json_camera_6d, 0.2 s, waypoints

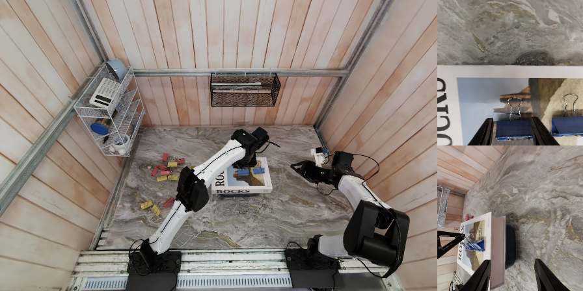R 349 104 859, -59 -12 80, 68 45 57, 47. L 107 86 879, 2 38 92, 100 -5 0, 40. Camera 883, 0 -63 -78
{"right": {"position": [0.349, 0.104, 0.859], "rotation": [0.427, -0.885, 0.185, 0.684, 0.450, 0.575], "gripper": 0.047}, "left": {"position": [0.107, 0.086, 0.879], "rotation": [-0.043, -0.923, 0.383, 0.999, -0.046, -0.001], "gripper": 0.040}}

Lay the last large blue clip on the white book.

{"right": {"position": [0.349, 0.104, 0.859], "rotation": [0.427, -0.886, 0.184, 0.685, 0.449, 0.574], "gripper": 0.047}, "left": {"position": [0.108, 0.080, 0.877], "rotation": [-0.044, -0.930, 0.365, 0.999, -0.048, -0.003], "gripper": 0.041}}
